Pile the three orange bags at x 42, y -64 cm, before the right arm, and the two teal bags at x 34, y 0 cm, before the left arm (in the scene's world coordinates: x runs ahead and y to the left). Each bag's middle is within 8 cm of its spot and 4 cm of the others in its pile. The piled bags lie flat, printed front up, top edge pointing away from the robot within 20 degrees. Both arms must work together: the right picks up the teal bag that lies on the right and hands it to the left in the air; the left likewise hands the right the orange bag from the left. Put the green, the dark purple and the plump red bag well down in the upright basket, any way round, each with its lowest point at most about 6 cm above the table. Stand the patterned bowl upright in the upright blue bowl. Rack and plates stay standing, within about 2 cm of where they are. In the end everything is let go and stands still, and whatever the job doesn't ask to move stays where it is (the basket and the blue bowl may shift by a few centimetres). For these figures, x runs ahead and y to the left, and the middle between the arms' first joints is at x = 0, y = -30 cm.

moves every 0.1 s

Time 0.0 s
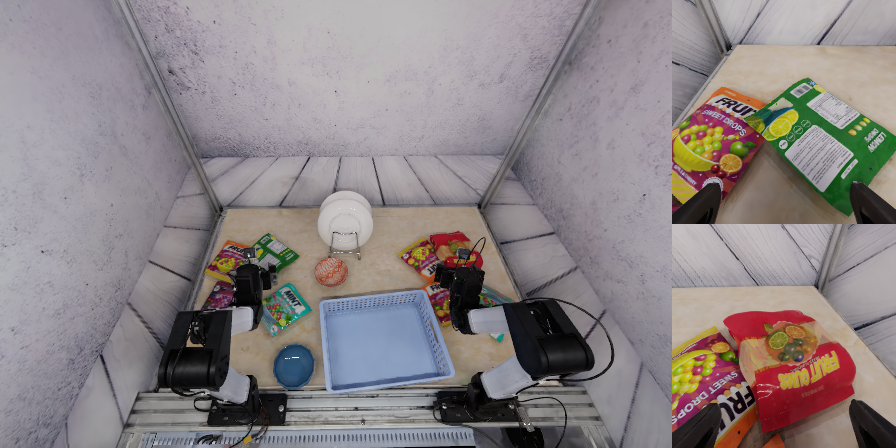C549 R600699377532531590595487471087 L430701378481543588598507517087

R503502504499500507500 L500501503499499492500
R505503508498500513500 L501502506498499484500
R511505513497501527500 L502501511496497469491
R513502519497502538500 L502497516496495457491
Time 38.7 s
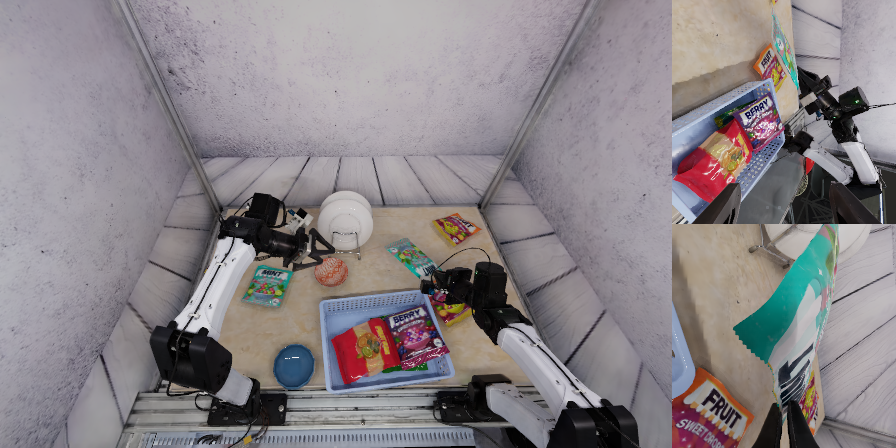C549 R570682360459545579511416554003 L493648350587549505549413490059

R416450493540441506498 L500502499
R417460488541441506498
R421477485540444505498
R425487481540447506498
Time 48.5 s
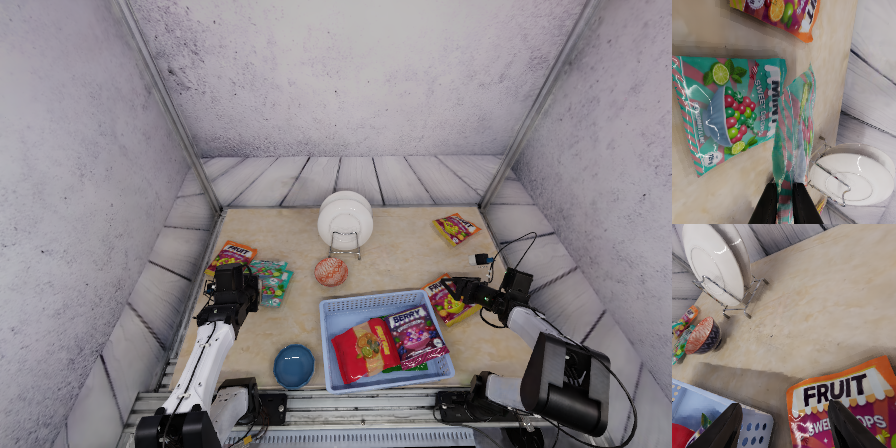C549 R588696358443545569577558526058 L438690355508568573506427568009

R548520459457531529500 L497504499
R545517449460528530500
R532507441465525533500
R519497438471521536500
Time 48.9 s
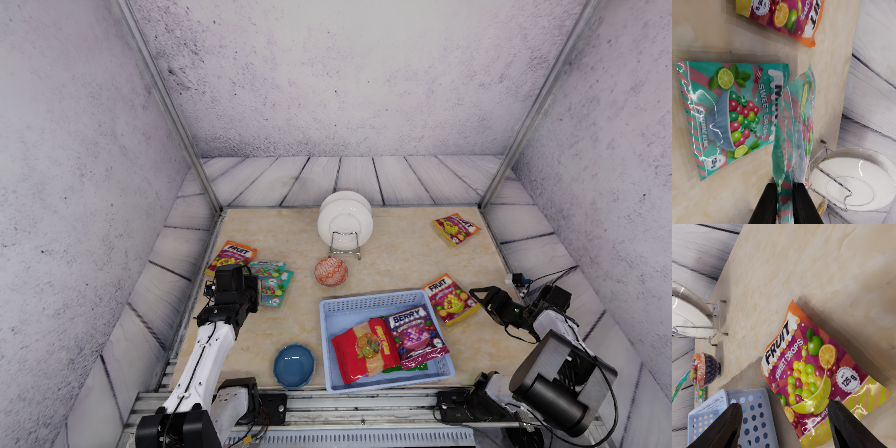C549 R607699345455556570559577476058 L437691355506568573505427568009

R504488448480516534500
R495483458487512532500
R487485475494505523500
R485489487497501516500
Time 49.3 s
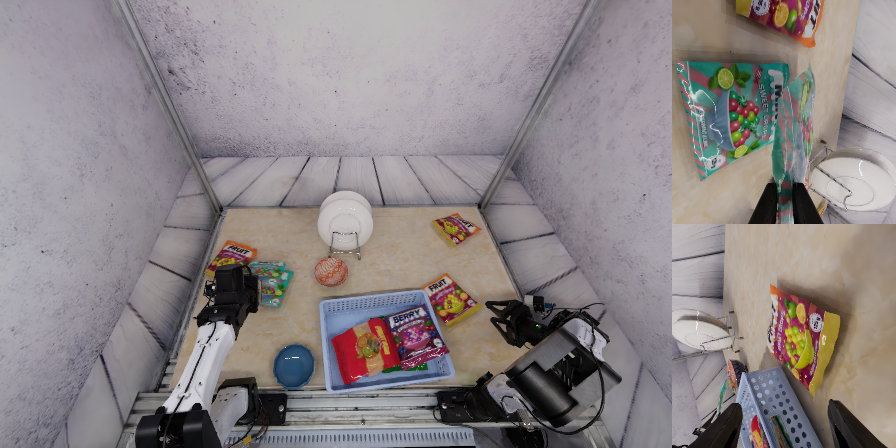C549 R610696333454555569536583457058 L437691355506568573505427568009

R488492495500498510500
R492493498501499507500
R495494499501499506500
R496494500501499505500
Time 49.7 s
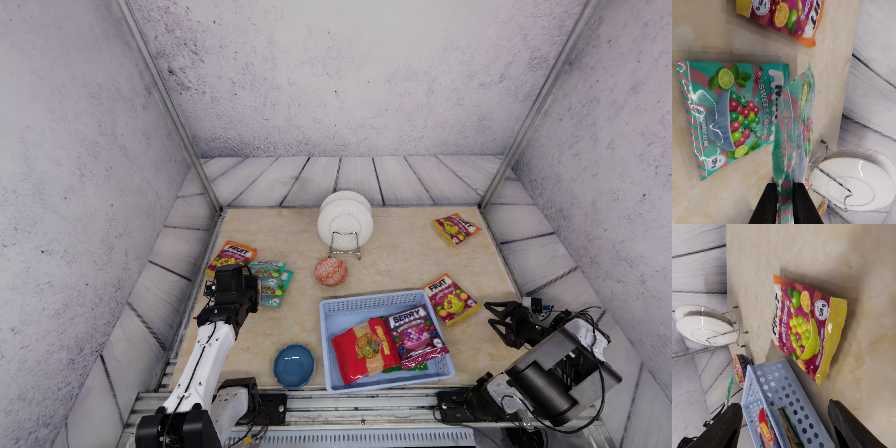C549 R608695332450553568531585457058 L437691355506568573505427568009

R497496500501499504500
R498497500501500503500
R498499500
hold
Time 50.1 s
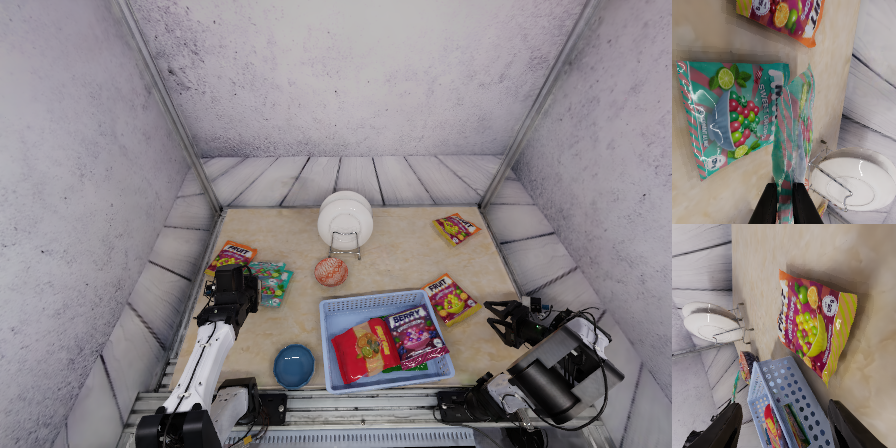C549 R607694332448551569529586458058 L437691355506568573505427568009

hold
hold
hold
R497511502499502500500 L502508505502497502492
R494521505499504499500 L503515510504495503492
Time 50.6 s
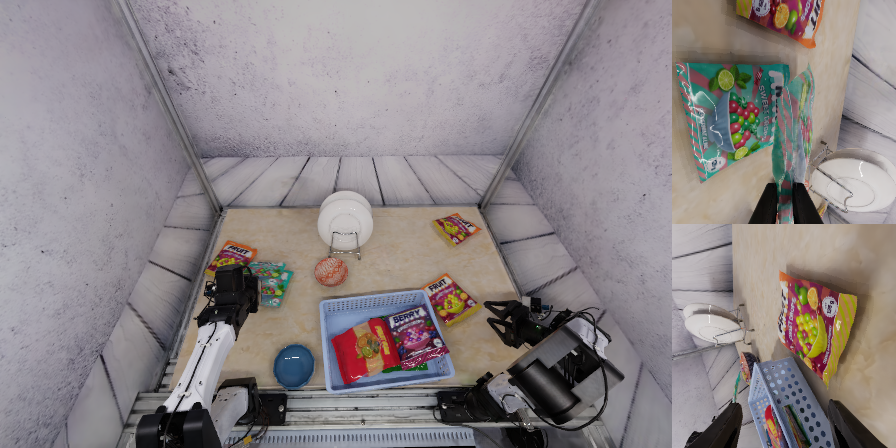C549 R607694332448551569529586458058 L437691356506568573505427568009

R490533509499506499500 L506523513509490504492
R488538513500507498500 L508524515515486504492
R494536515502507497500 L505516514519484503492
R501532516503507497500 L501508513520483501492
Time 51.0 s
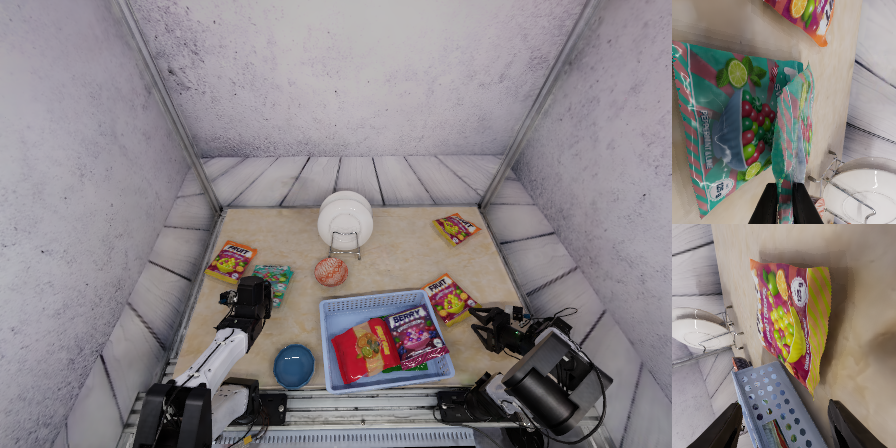C549 R600706333449552569524585454058 L442703357498563578506422563009

R506527517504505495500 L496507509514486500492
R506526517503503495500 L494506506510489499492
R502520519503502495500 L493508506506491498520
R499513521503502495500 L494511505504492496520
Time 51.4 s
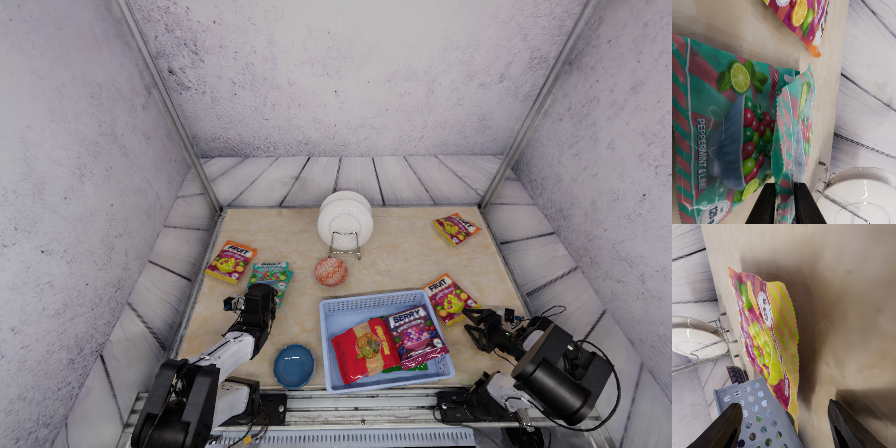C549 R598715336451551571522586454058 L442707359491554584501416554019

R499507523503502494500 L495514503502493495533
R500506524501503494500 L496513502502494495518
R500505525500504495500 L499506495502495496515
R499505524500504495500 L501502486501496497506
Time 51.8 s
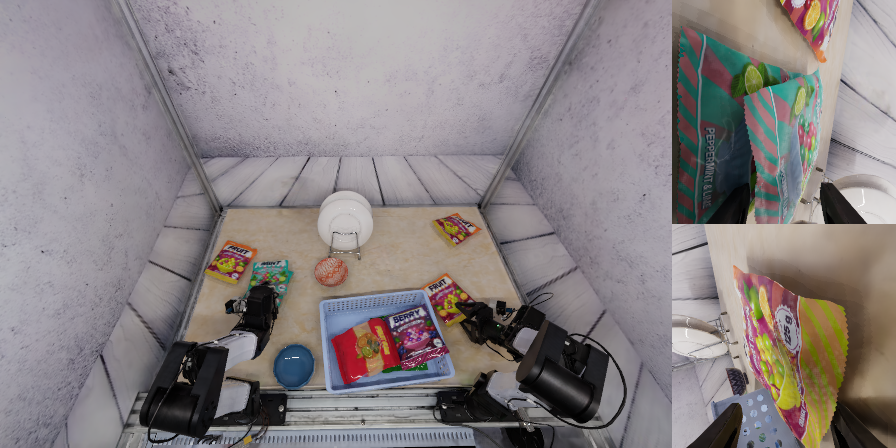C549 R595715343449550571524587456058 L441709360490551585496414551048

R499504522500505496500 L501501477499497498509
R499503521500506496500 L500503472497498499506
R502501515500506496483 L499493478496498500500
R505499509500506496483 L499484484493497500500
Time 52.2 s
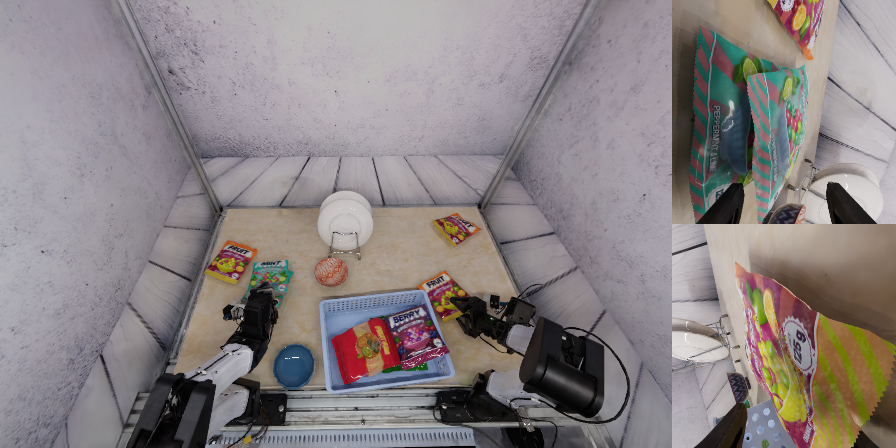C549 R592716347450550570523586455046 L442704355490547588494412546055

R509497505501505496460 L505473489488502504500
R508494503502504495460 L510464493483507508500
R508492502502503495472 L521478500474518515500
R508491502503502495487 L531499504465528521500
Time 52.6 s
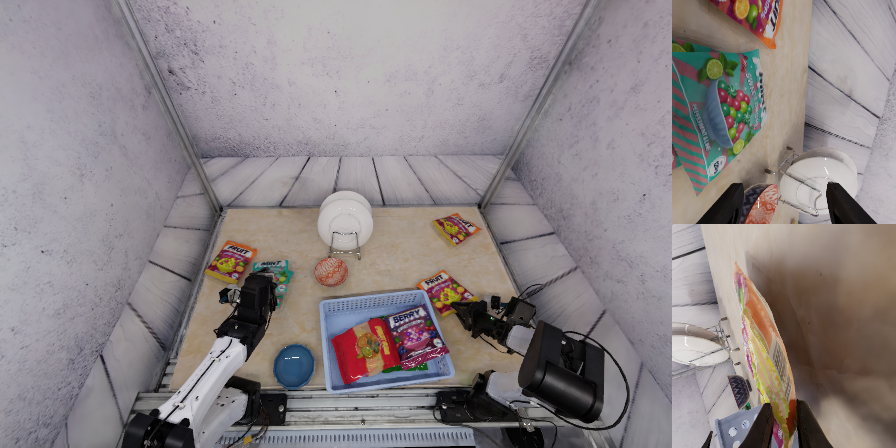C549 R593715346451552570522585453014 L446686359495550586503414550055

R507491504503502495487 L541518507459537524494
R507490507504502495487 L546527505457542524494
R512477504504501494490 L548525501459546520493
R518466500505501494490 L548518499462548516500
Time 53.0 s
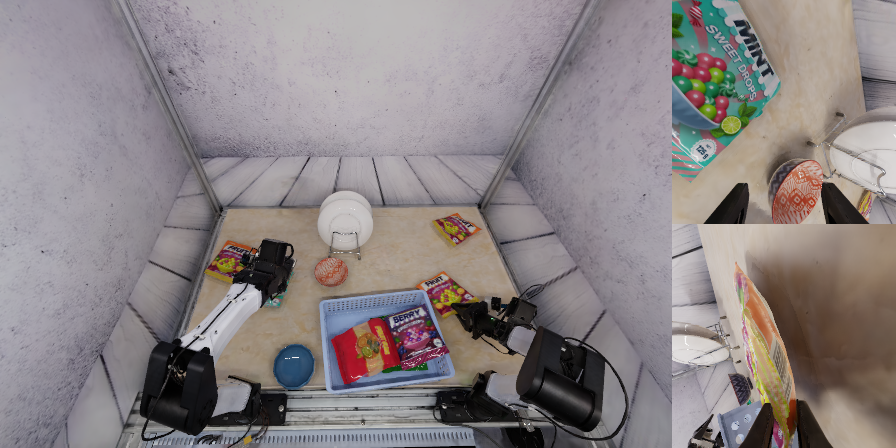C549 R593713345451553570521584451014 L460689369509578562542440569048

R521446501503503492490 L547520495464549512495
R518434502501503492490 L546524489464550509500
R510448525497509490490 L538523481468543506500
R507469546494517489490 L530519476472535503500
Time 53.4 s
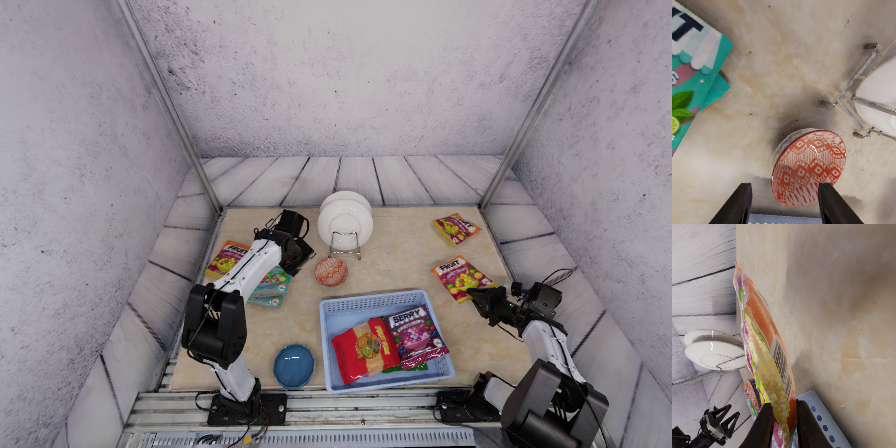C549 R598694349459554573526584452014 L474694376523592533573462556044

R500494562496525494490 L517513471479523502500
R504500573504533496490 L508507472485514501500
R511501572515536498490 L503505476489507501500
R512501567523535500490 L502503481491504501500
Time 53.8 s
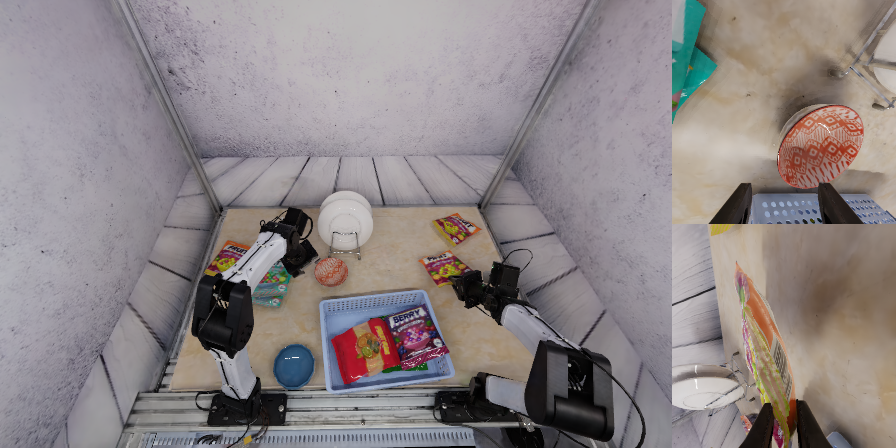C549 R591703364472563572519577440014 L477696373526594520581467549044

R512501552525531503490 L501503484492503501500
R509496543527526503490 L501502485493502501500
R511478535527520501490 L501502488494501501500
R512465530525514499490 L501503491495501501500
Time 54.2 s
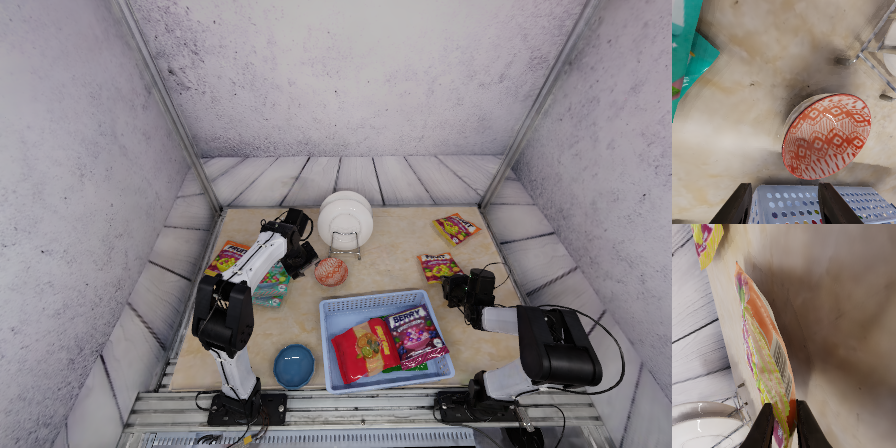C549 R590713370483557580505582443013 L477695370526595516582469548044

R514463523520511498490 L500502494497500501500
R512465519518508498490 L499502497
R510471515515507498490 L499501499
R509473513513506497490
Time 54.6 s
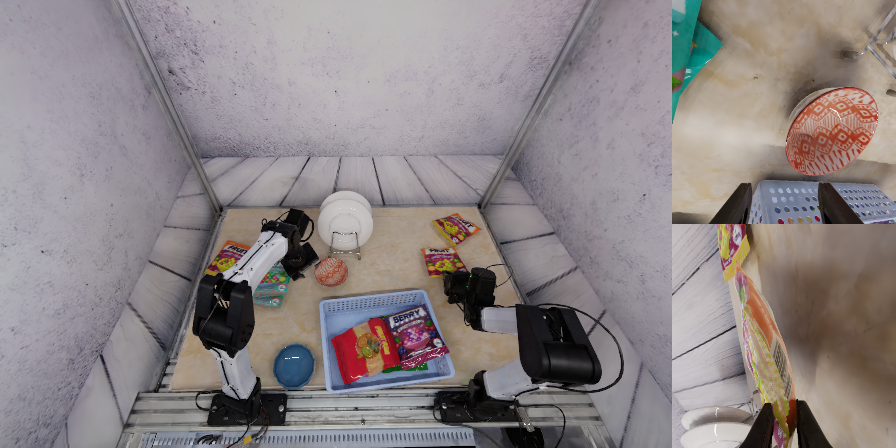C549 R592710373487551585502586449013 L477696369526596514582471549044

R507477511512505497490
R505480509510503498490
R502483507508501498490
R501486506506500499490
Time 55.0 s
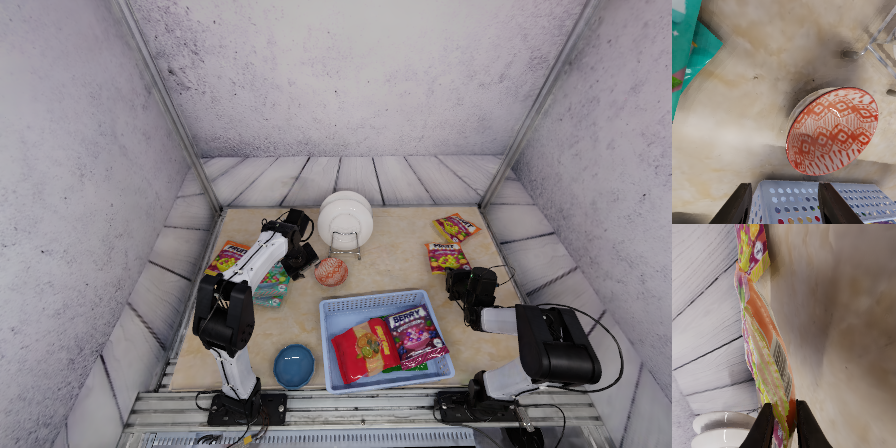C549 R593706375492546588502589454013 L477696369526596514582471549044

R500490504505500499490
R499493502503500500490
R499497501
hold
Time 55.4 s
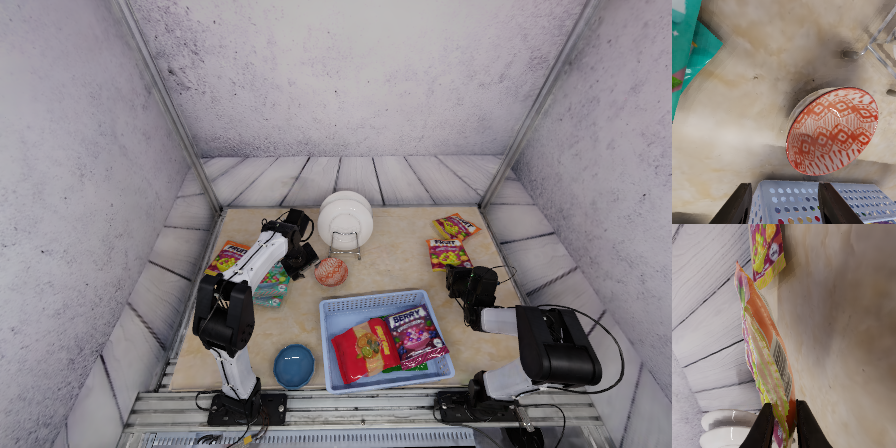C549 R593704376492543590502590457013 L477696369526596514582471549044

hold
R499502499
R499502499
R499502499
R500502499
R500502499
R500502499
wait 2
R495511499498499503490 L504511500
R490520498496498507490 L507520500
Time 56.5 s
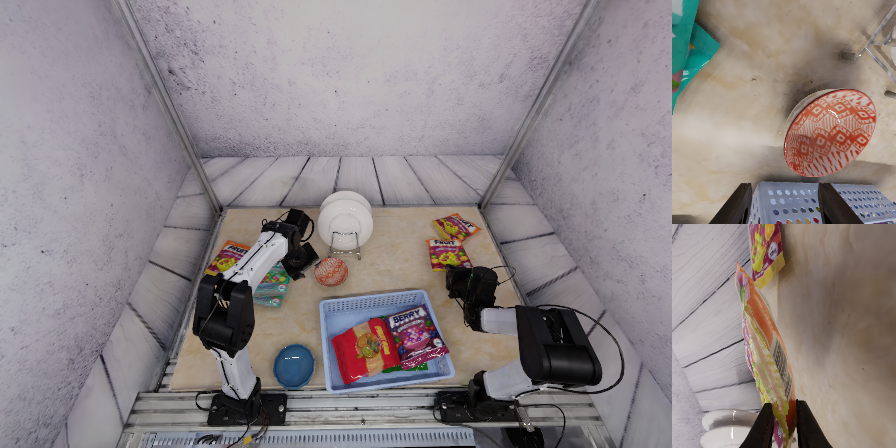C549 R593705376492543590501590457013 L478697369526595514582470549044

R487527497495498509490 L510530500
R486531498495498510490 L512535502
R489525499498498508490 L510532506
R492518502501498505490 L509527508
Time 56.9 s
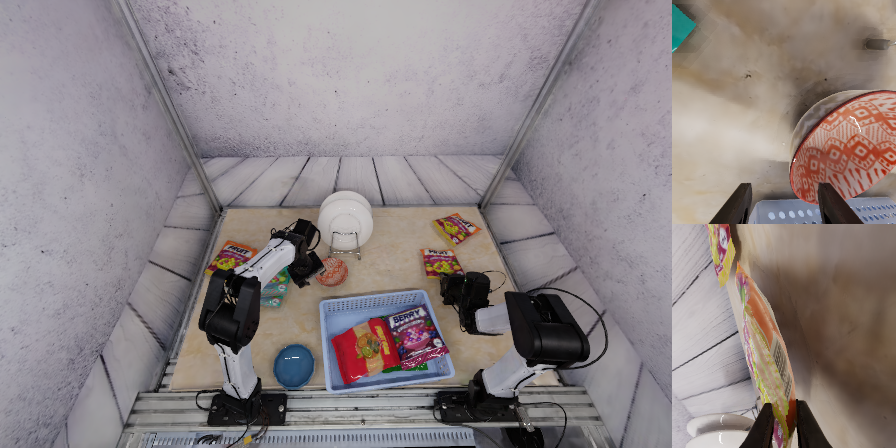C549 R590715374488549586494587450013 L481707368526596512583472549044

R495509506504496500520 L507522509
R495504508504495495520 L506520508
R495504505503493492530 L504515506501499500488
R496506503501493490516 L502509504501500500488
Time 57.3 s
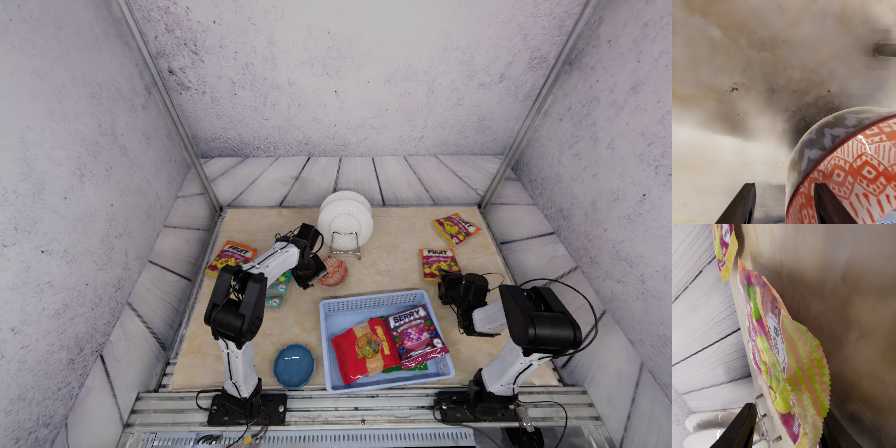C549 R589715375487546588497589454038 L483712370526596513582471549039

R499504494501494492513 L500504503501500500475
R500504485499495494505 L499502501500500500481
R501503478499496497507 L499502500500500501476
R503500475499497498505 L499503499500500501486
